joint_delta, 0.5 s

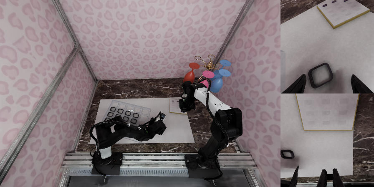R joints 12 101 82 -72 -5 20, 308 -221 120, -4 9 -100, -13 -99 -8, 12. L joints -65 105 45 18 -27 -15, 246 -54 44, 67 -41 -62, -58 -81 -9, 75. Camera -117 36 887, 60 6 -79, 4 -100 -5

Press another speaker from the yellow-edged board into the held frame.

R500500500500500500488 L441587522598259298501
